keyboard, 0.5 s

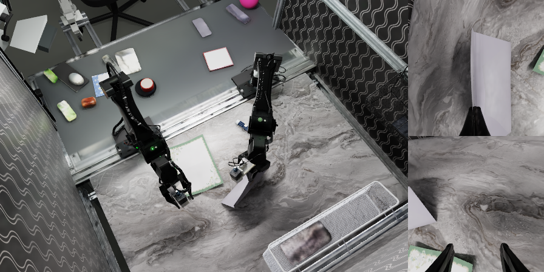R -77 1276 387, 46 72 -52, -83 14 -53, 55. L 169 1251 466, -6 88 -48, -70 30 64, 1. Camera 1390, 0 89 46, 100 0 0

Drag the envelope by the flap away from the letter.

R> d11 w15 i8 q3 j3 x20 L> d13 f45 s10 k4 l5 x1
